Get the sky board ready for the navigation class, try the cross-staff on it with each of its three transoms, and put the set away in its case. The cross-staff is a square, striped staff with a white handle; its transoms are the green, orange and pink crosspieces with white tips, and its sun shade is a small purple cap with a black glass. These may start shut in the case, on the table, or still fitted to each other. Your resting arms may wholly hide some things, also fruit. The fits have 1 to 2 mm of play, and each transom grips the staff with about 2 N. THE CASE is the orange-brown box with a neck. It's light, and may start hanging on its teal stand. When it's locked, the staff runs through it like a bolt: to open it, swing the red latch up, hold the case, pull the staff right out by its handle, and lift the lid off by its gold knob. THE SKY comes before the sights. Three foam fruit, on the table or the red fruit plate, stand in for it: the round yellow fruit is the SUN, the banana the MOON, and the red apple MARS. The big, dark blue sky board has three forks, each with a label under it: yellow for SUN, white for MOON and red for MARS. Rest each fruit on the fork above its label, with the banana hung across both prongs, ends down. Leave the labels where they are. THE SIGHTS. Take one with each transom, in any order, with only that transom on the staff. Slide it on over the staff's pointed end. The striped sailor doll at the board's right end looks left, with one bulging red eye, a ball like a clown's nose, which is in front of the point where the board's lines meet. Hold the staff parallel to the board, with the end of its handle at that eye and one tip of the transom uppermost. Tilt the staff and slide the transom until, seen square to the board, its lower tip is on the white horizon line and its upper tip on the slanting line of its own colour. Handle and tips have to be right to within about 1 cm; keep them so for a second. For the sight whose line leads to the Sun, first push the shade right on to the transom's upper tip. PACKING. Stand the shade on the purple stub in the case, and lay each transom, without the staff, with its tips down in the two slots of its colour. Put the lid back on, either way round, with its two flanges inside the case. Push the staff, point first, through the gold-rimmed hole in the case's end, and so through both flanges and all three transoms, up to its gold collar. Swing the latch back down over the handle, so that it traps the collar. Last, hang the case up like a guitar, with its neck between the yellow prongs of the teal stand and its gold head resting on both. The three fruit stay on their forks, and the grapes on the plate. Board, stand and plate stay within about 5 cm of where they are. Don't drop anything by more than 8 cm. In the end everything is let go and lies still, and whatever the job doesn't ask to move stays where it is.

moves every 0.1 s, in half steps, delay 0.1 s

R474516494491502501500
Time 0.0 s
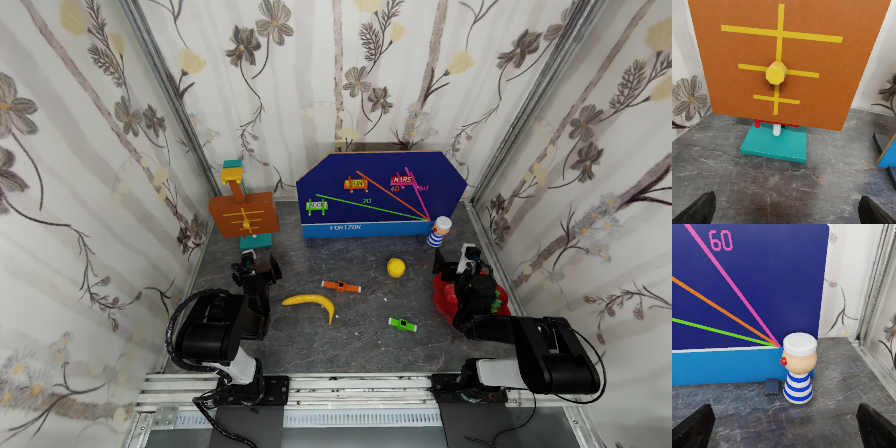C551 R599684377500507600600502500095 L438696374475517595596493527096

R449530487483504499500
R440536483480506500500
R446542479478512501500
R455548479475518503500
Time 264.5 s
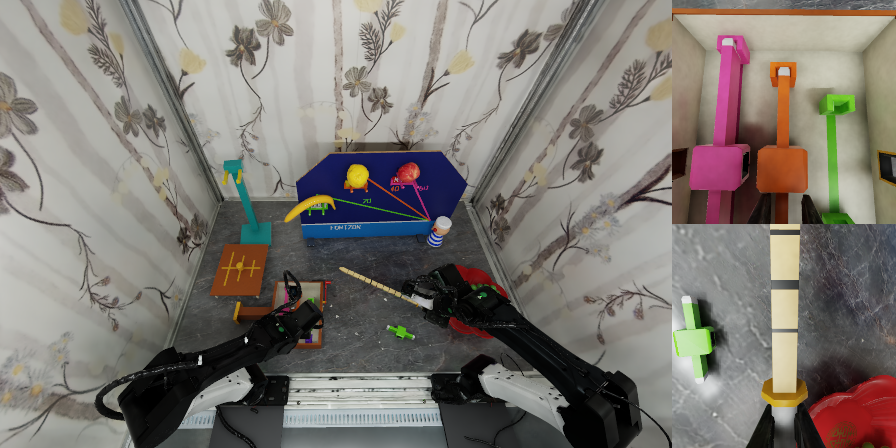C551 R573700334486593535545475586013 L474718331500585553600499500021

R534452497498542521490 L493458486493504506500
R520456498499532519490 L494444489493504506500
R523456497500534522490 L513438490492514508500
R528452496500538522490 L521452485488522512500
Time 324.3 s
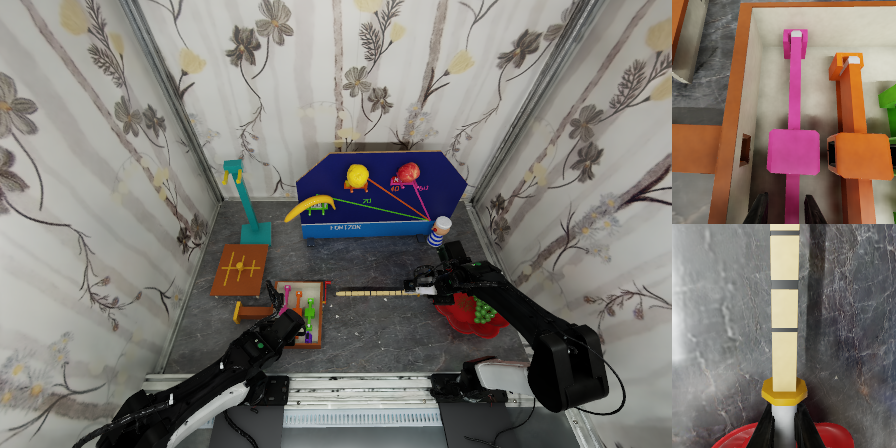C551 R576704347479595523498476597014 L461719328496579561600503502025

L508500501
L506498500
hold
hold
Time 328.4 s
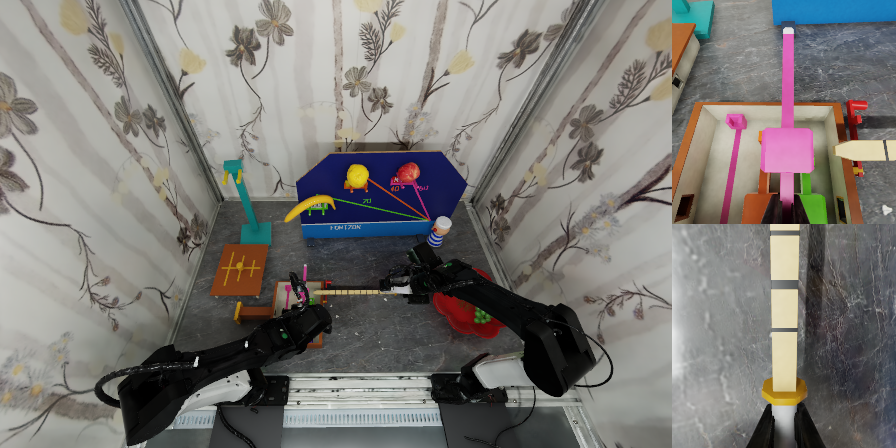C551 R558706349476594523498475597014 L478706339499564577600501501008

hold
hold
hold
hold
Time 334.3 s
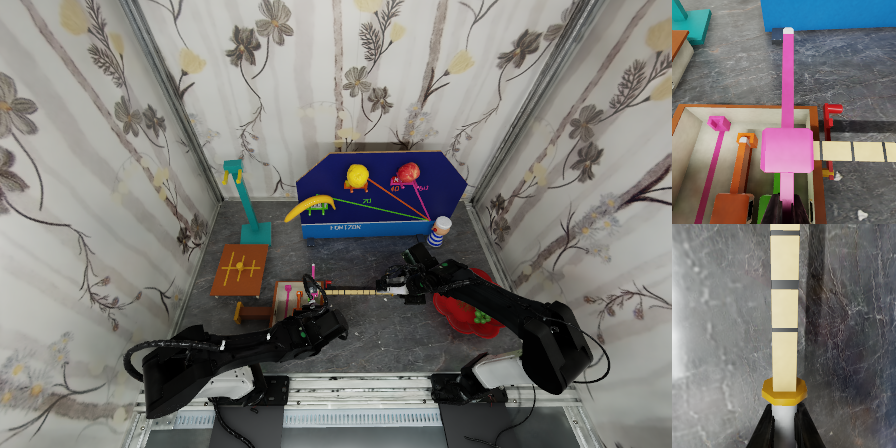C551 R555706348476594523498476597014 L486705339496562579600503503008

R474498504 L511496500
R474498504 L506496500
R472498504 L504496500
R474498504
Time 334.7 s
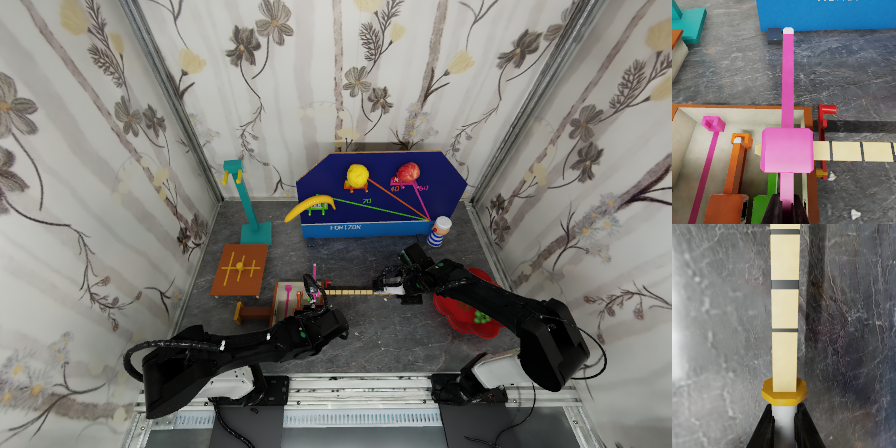C551 R553706348477594523498476597013 L487705339498562579600501502008

R472498504
R472498504
R472498504
R472498504
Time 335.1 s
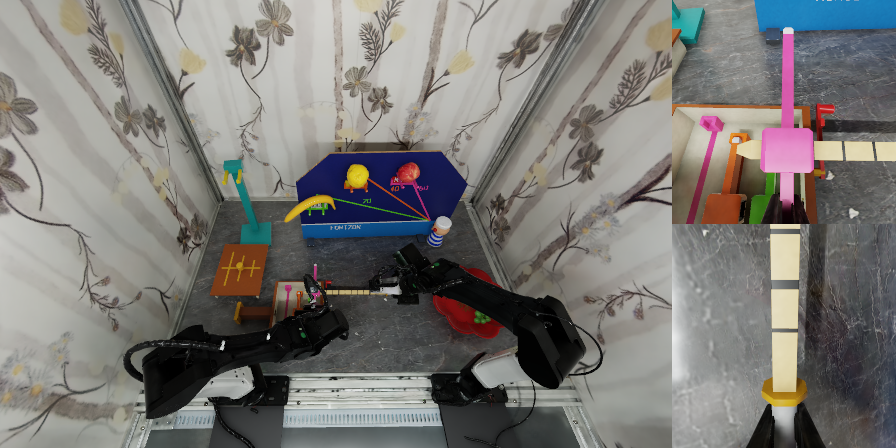C551 R551706348477595523498476597013 L488705339498562579600501502008

R472498504
R472498504
R472498505
R470498505
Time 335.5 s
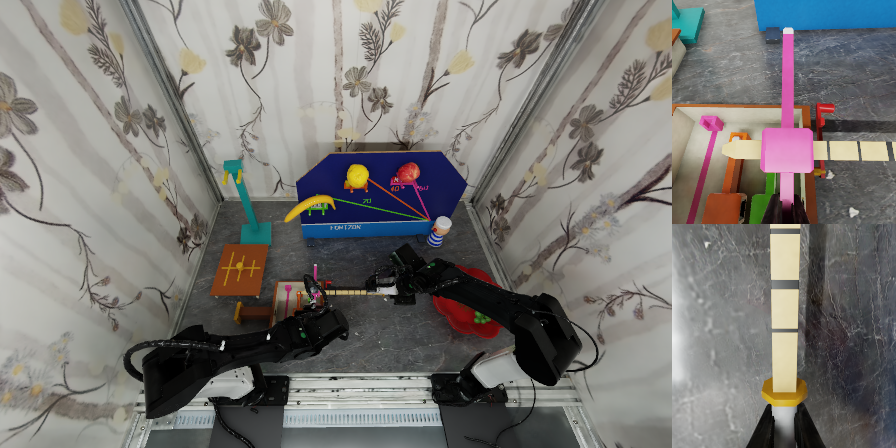C551 R548706348477595523498476597013 L487705339498562579600501501008

R472498505
R472498505 L499496502
R472496505 L501496503
R472498505
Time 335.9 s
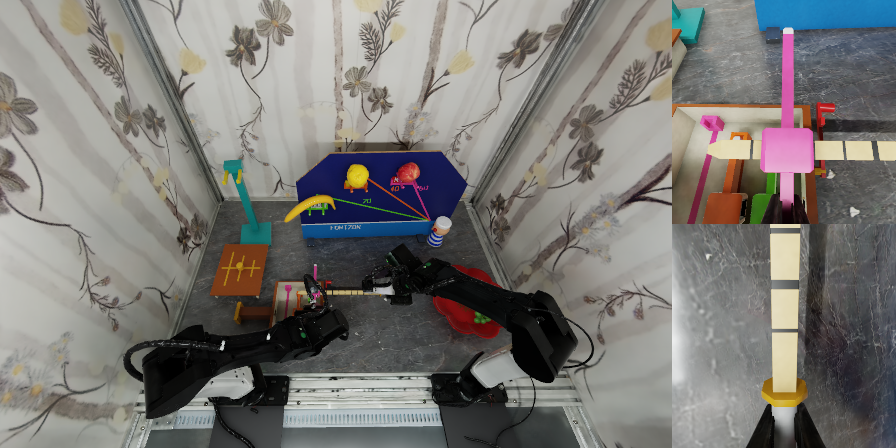C551 R545706348477595523498476597013 L487705339498562578600501501008

R472498505
R470498505
R472498504
R471498503
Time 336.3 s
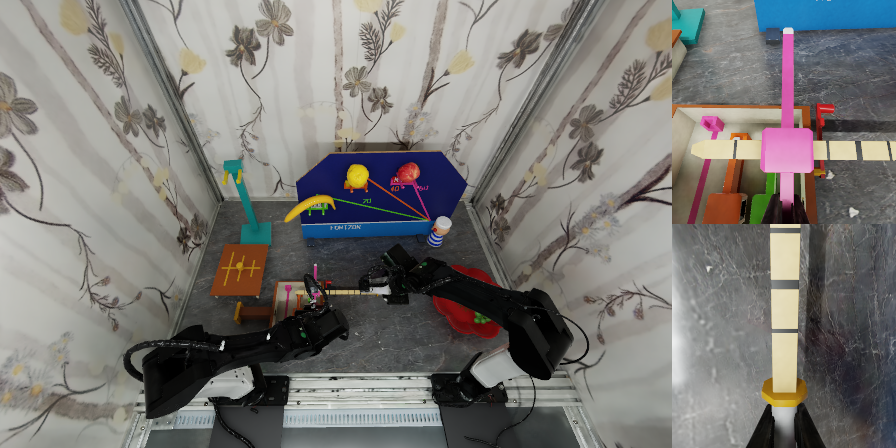C551 R543706348477595523498476597013 L488705339498562579600501501008

R471498503
R470500505
R470500505
R471500503
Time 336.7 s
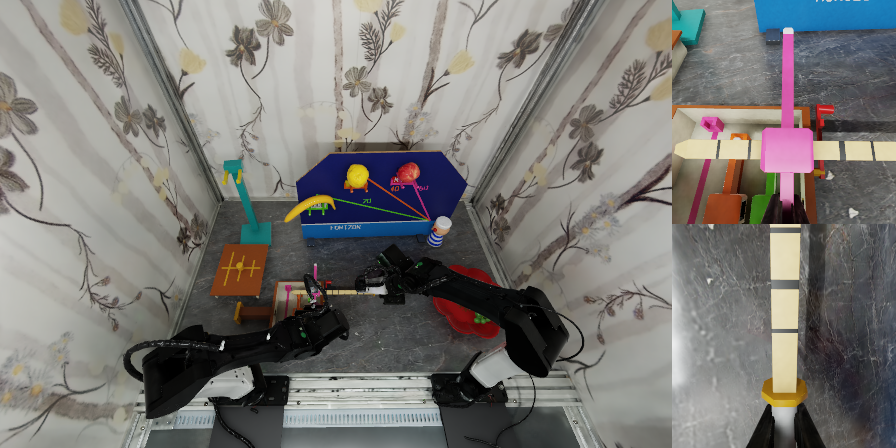C551 R540706348477595523498476597013 L488704339498562579600501502008

R472500504
R472500504
R471500503
R471500503
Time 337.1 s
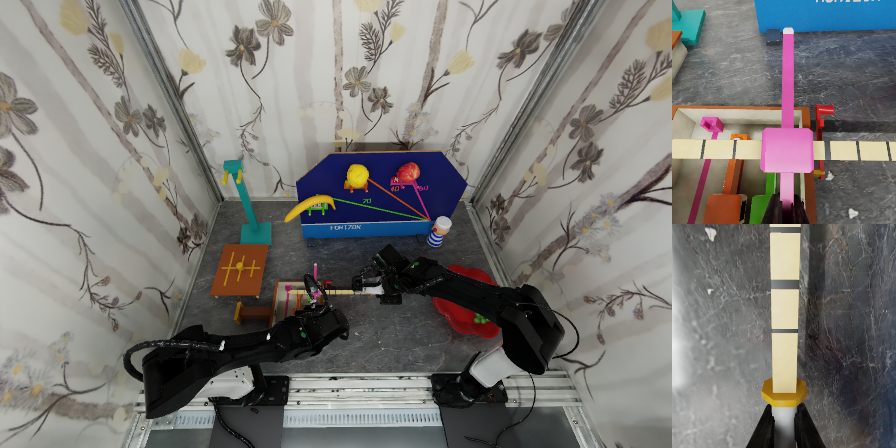C551 R538706348477595523498476597013 L488704339498561579600501502008

R471500503
R471500503
R471500503
R471502501
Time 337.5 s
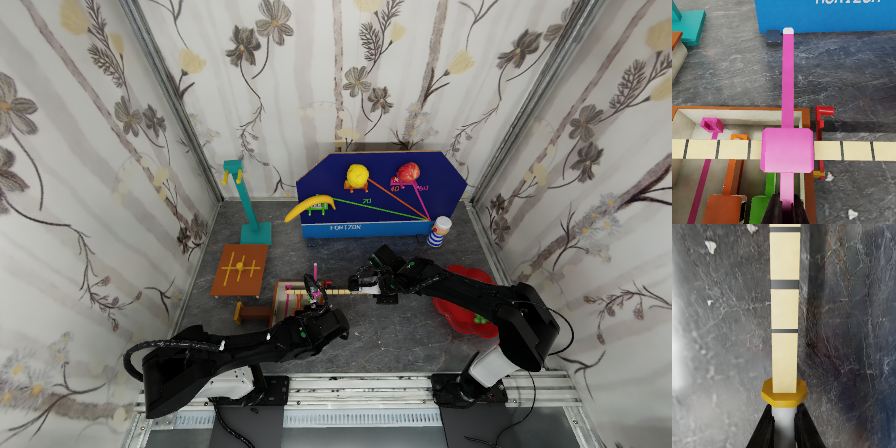C551 R535706348477594524498475597013 L488704339498561579600501502008

R471502501
R473502502
R471502501
R470502500
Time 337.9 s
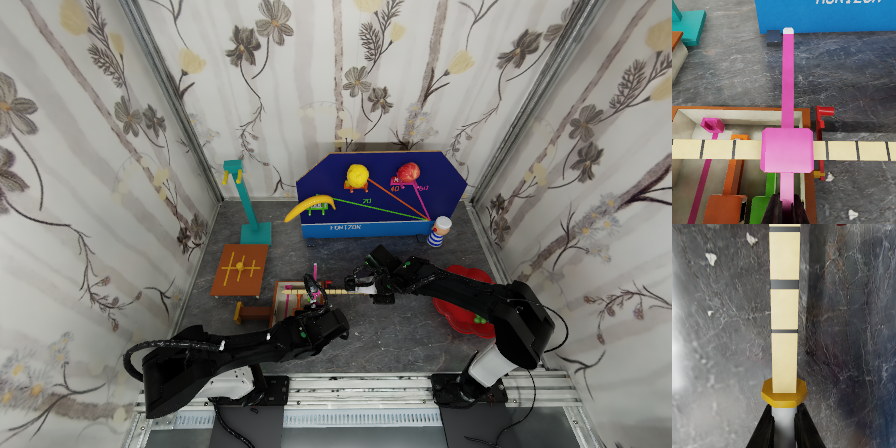C551 R533706348477594524498475597013 L488704339498561579600501502008

R471502501
R471500501
R470500500
R471502501
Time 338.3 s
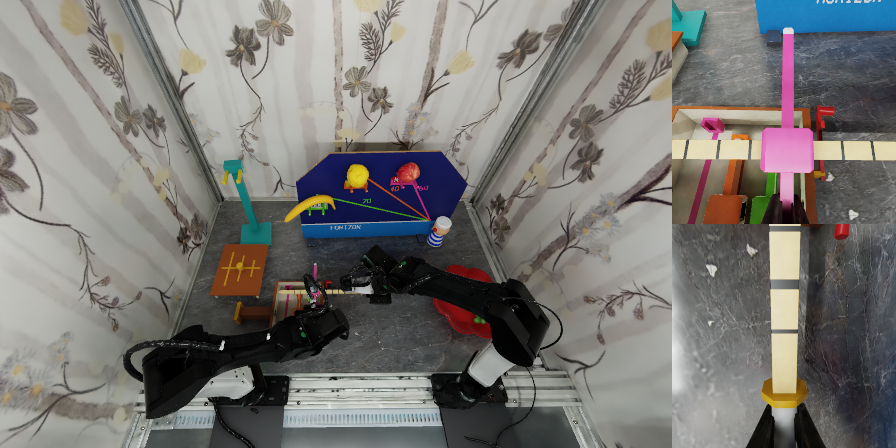C551 R530706349477594524497475597013 L487704339498561579600501502008

R470502500
R470502500
R471502501
R470502500
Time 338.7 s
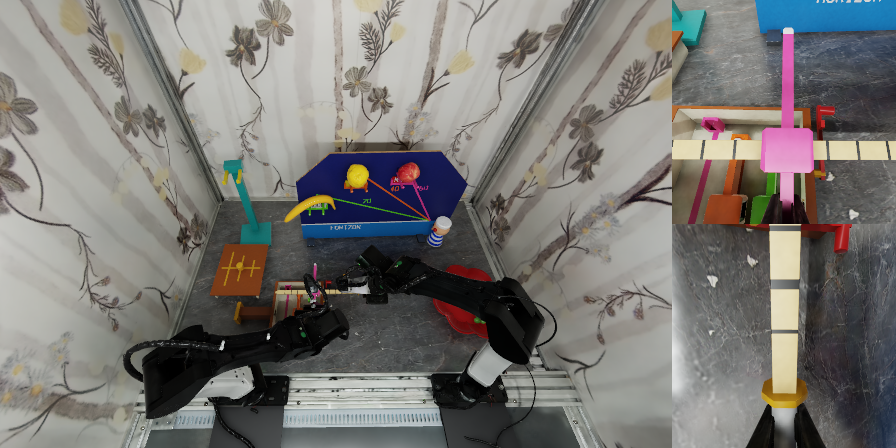C551 R528706349477594524497475597013 L487704339498561579600501502008

R470502500
R470502500
R468502499
R468502499
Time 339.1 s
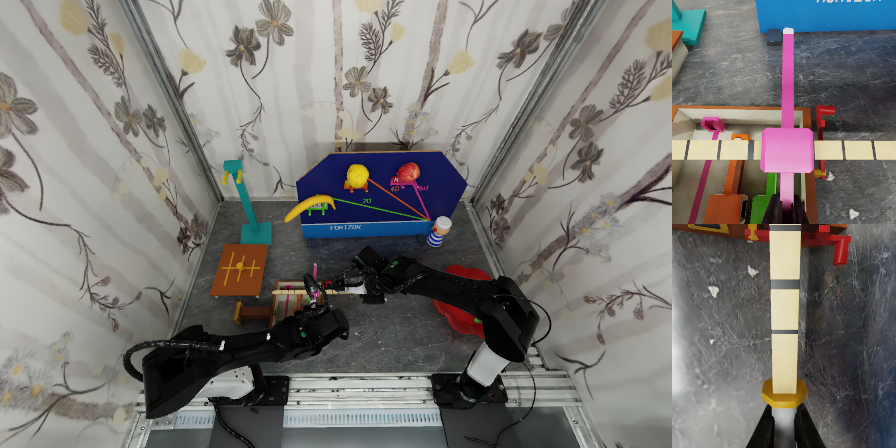C551 R525706348478594524497475597013 L487704339498562579600501502008

R468502499
R474502500
R480502502
R482502501
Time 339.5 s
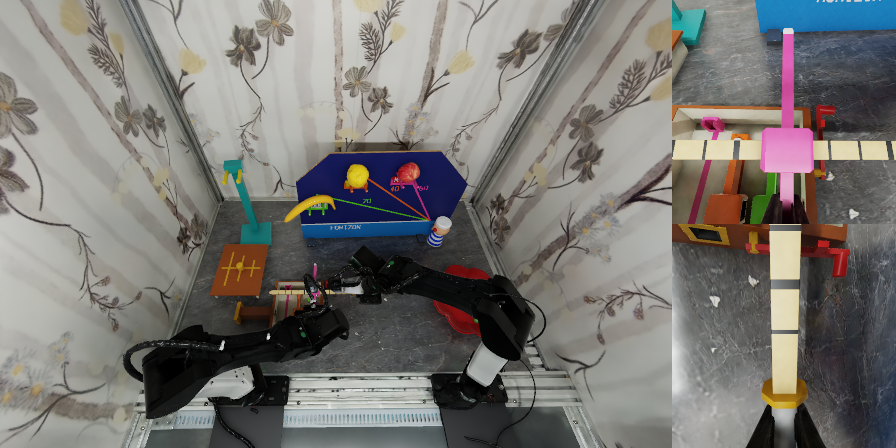C551 R523706348478595524497475597013 L487704339498562579600501502008

R482502501
R482502501
R482502501
R484502502
R488502502
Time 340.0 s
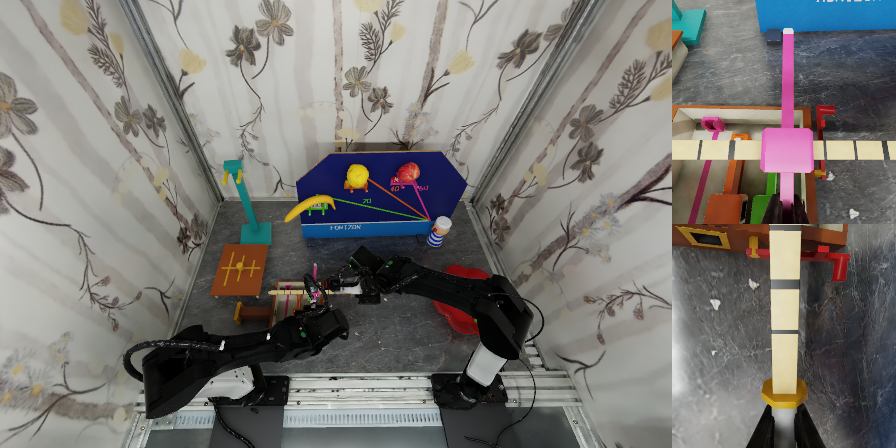C551 R522706348478595524497475597013 L487704339498562579600501502008

R491502501
R493502501
R493502501
R490502502 L499504502498498504493
R490502502 L501508503498498506493
R490500502 L501510503499496508493
R492496503 L502508505500496511493
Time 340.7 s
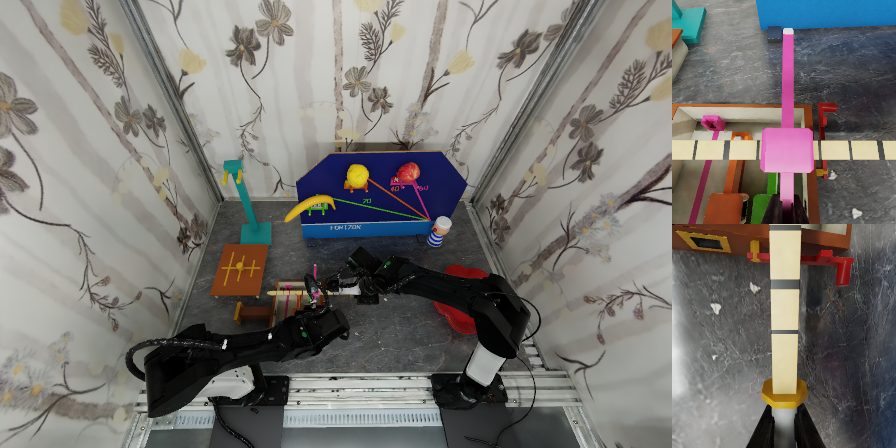C551 R522707348478595523497476597013 L487706339497562578600503502008

R492490503 L500502504501496507493
R492488503 L497498503501496507493
R488486502 L491498501501496507493
R487488501 L491498501501496507493
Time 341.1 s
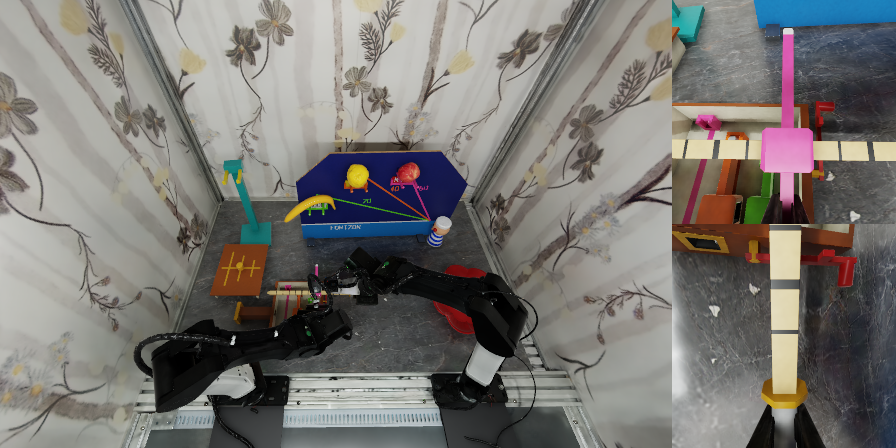C551 R521708348478595523498476597013 L489706340496562578600503503008

R488488502 L491500501499496508493
R493490501 L489500500500498506493
R496488500 L492500499500498506493
R496488500 L490500498
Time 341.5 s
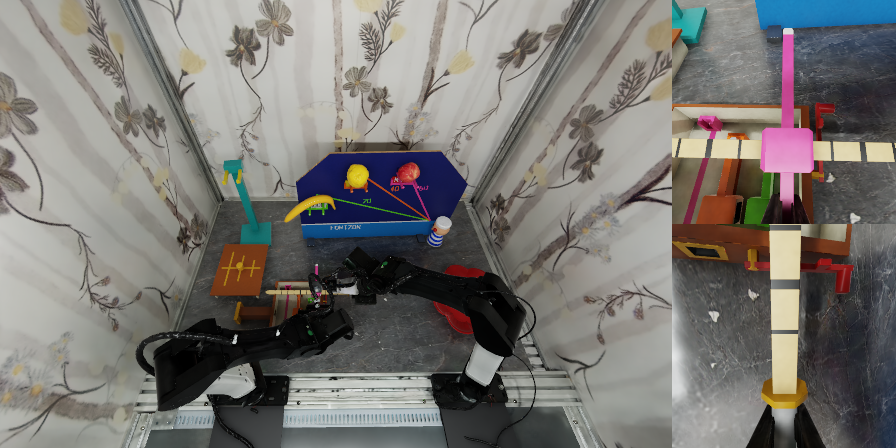C551 R520708348478595523498476597013 L489706340494562578600505503008

R496490500 L492500499
R498490499 L492502499
R500492500 L494504500
R500492500 L494504498
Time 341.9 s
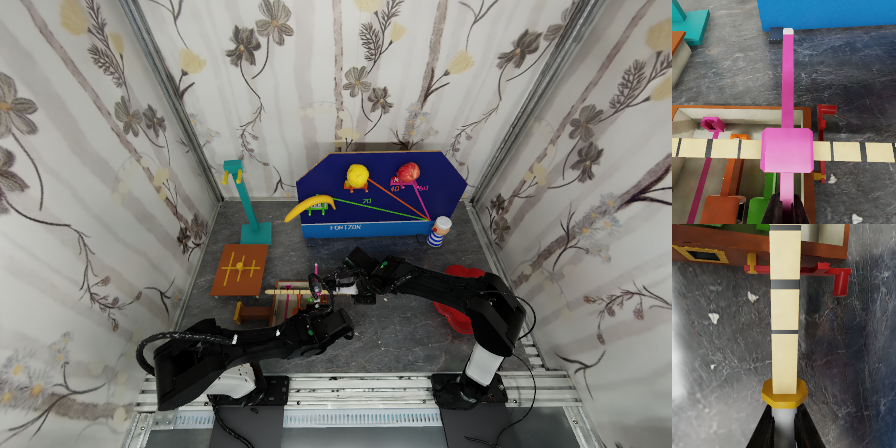C551 R520707349477594524498475597013 L488705340493561579600506504008

R500492500 L494504498
R500492500 L494504498
R500492500 L494504498
R500492500 L494504498
R500494500 L494504498
R500494500 L496504498
R501494498 L494504498
R501494498 L496504498
R500494500 L496504498
R500494500 L496504498
R501494498 L496504498
R501494498 L496504498
R501496498 L496504498
L496504498
L496504498
L496504498
L496504498
R503498499 L497502497
R506498500 L498500495498500504493
R509498499 L498498495
R513500501 L498498495498498506493
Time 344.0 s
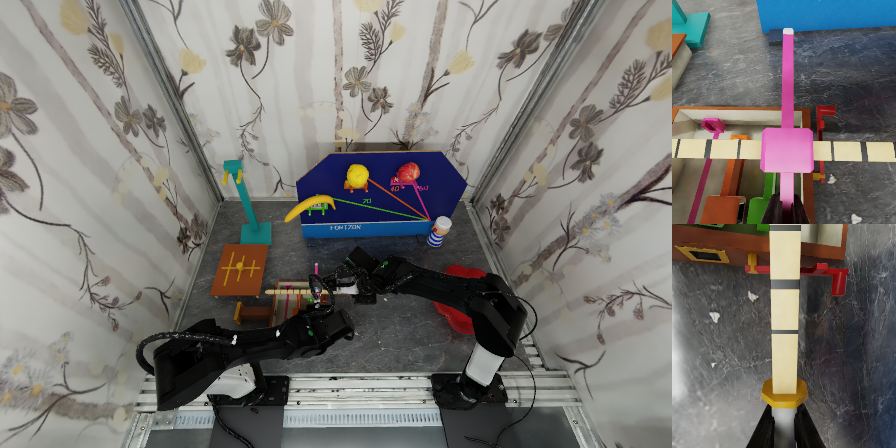C551 R520706349477594524498475597013 L489705340493561579600506504008

R515504500 L497500497
R517508501 L495504496
R515512500 L493508497
R511512500 L493510497
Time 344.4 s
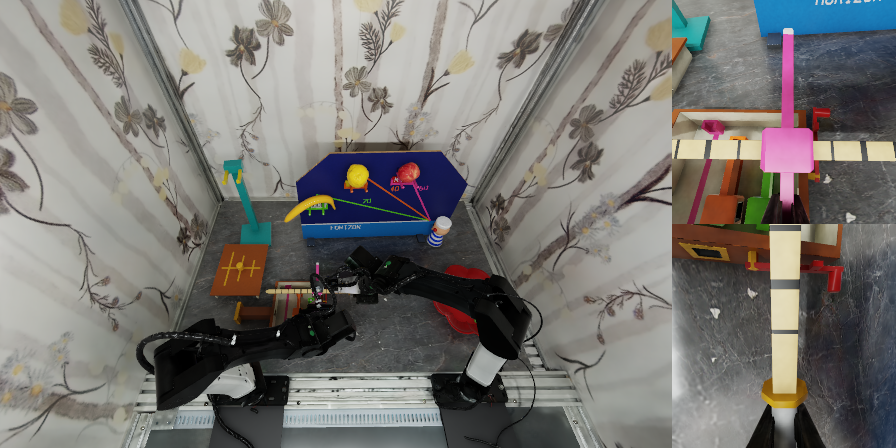C551 R521705348477594525497474597013 L490704340494561579600506503008

R510512502 L493510497496496505493
R510512502 L493510497496498505493
R508512501 L493508497
R506512500 L491508496
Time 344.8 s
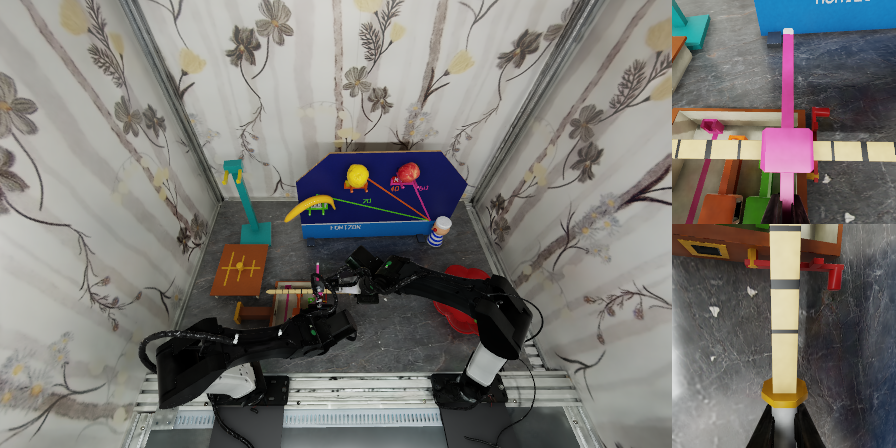C551 R521705349476594525497474596013 L490704340493561579600506504008

R507510499 L491508496
R507508499 L493506497
R508506497 L494506498
R508506497 L494506498
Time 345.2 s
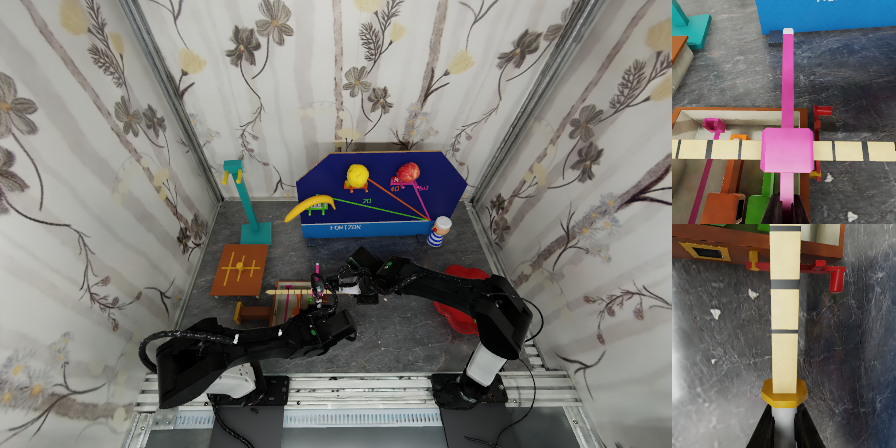C551 R521706348475594524497474597013 L489704339493561579600507504008

R507504499 L494506498
R507504499 L496504498
R505502498 L496504498
R505502498 L496502498
R503502499
R503502499
hold
L498500499500498500518
L500500500500500500518
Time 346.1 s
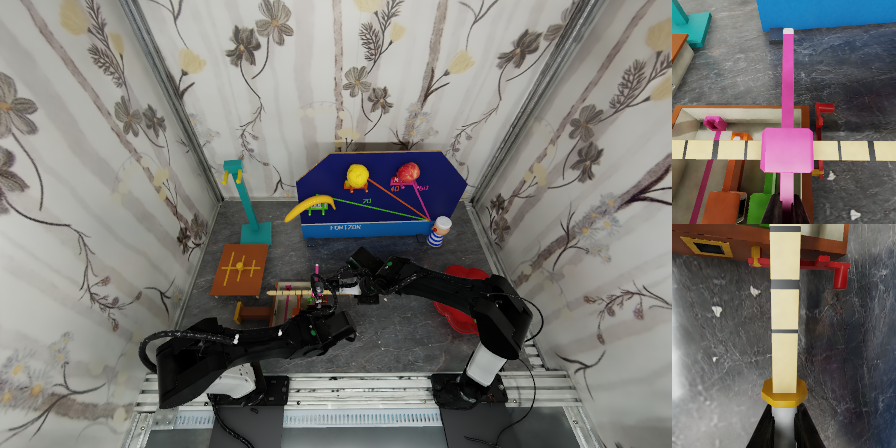C551 R522706348476594523497475597013 L489705339492562578600508504010

L500498500500500500515
R500502506 L513490505504500495500
R499500508 L513472484505500493500
R499500508 L511454463505500493500
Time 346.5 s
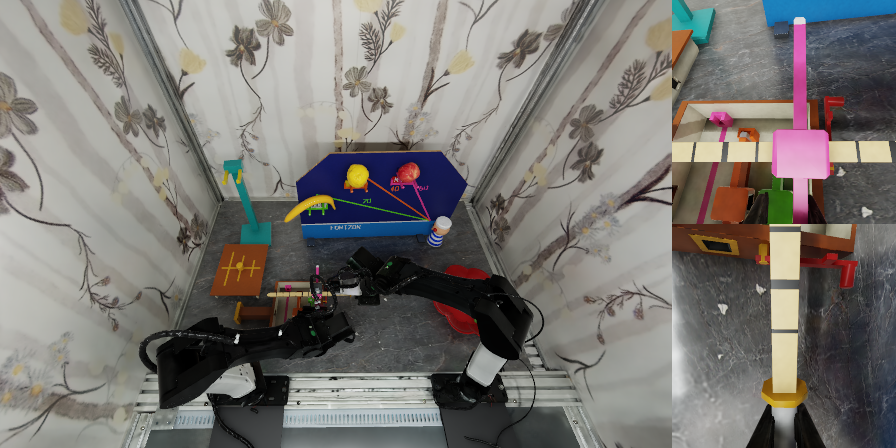C551 R522706347476595522496477597013 L487706338490563577599510505025

R522492525512506503490 L509446454504500495500
R544482545520508509490 L507436457507498494500
R563474561529510514490 L504438465508496492500
R556476563528510512490 L496452474508496497500
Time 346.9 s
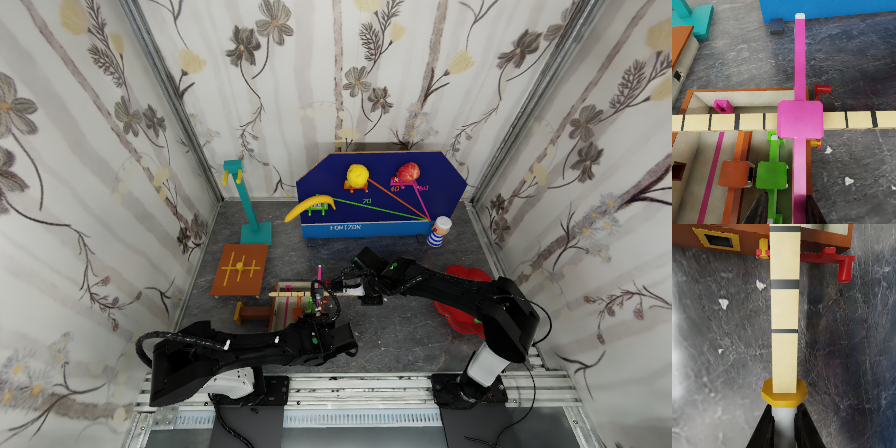C551 R525704348471592524496474596013 L491700331495564577600505503025

R564482575531516509490 L479470483507496505500
R575484586534518506490 L468488489503496514500
R593482598539524505490 L463496491500498520500
R592482595537526500490 L458502491498500525500
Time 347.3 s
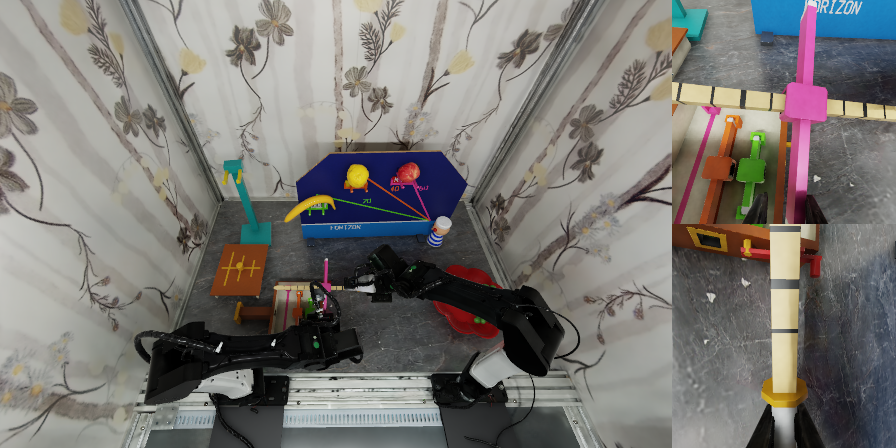C551 R529702350461587529497467594013 L495695330500561579600494505026

R603480606539532499490 L446510488497500533500
R570476586538518507490 L474498494500502515500
R552472574540506514490 L498490499
R533472561533504514490 L509488504506502496500
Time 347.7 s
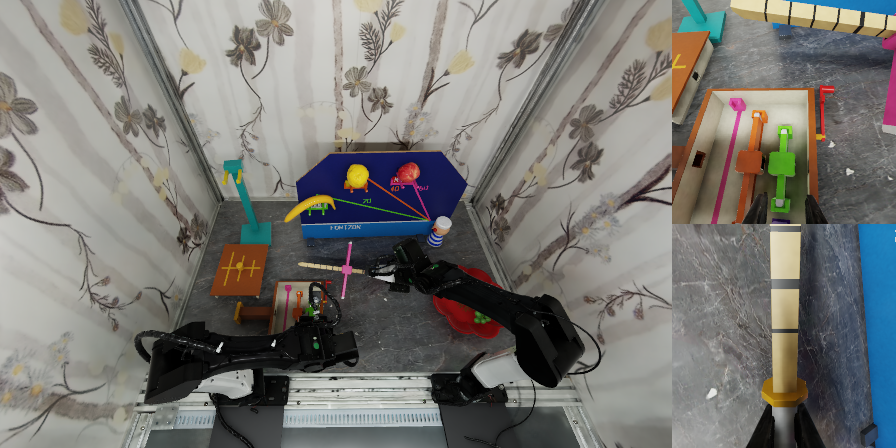C551 R548701364468581548511452587013 L487698328489563577599510505026

R533470566535502519490 L511490505505500493500
R532468568536500522490 L512492503504502495500
R544468571540500523490 L512494503502502494500
R531466561535500519490 L513494501502502494500
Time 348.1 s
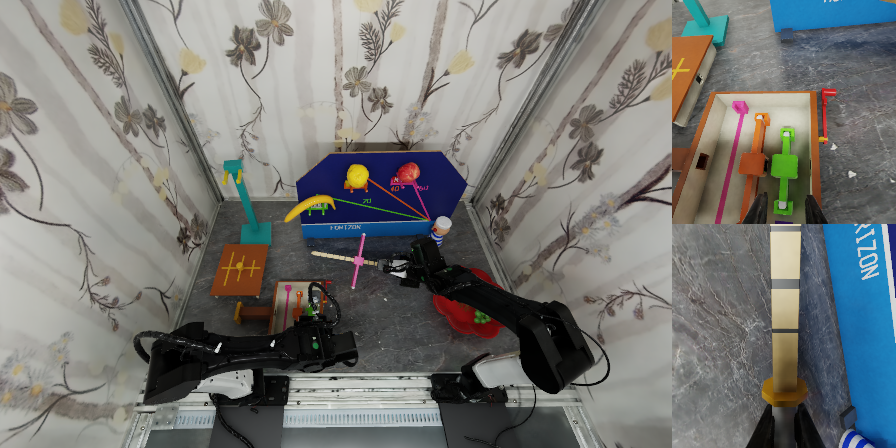C551 R558700371467574559519444581013 L487697328490562578599510505026

R526462563539498521490 L510496502
R529462566541498521490 L508498501
R543466572545500523490 L506498500
R535470562536500517490
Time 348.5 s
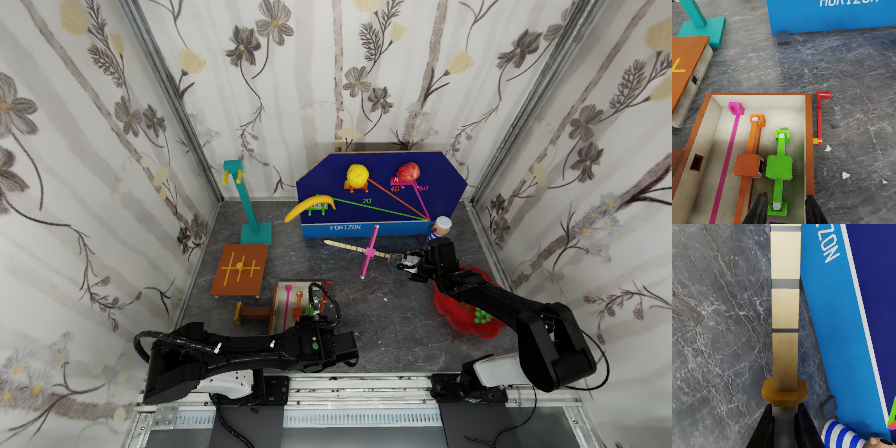C551 R566699379464563569526436572013 L488696329491562578600508505026

R530476563536498517490
R533476566540498519490
R545482569541500521490
R539482557536500517490
